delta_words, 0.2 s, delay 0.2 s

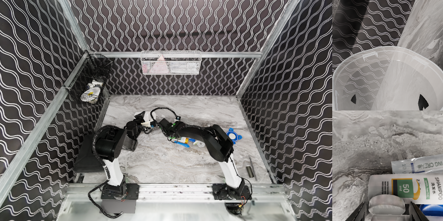R 68 858 487, 16 85 50, 95 0 -31, 54. L -135 773 563, 36 15 92, 37 88 -29, 76. Camera 886, 0 78 63, 100 0 0

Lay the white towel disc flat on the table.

R right 1 away 1 close 15 L close 42
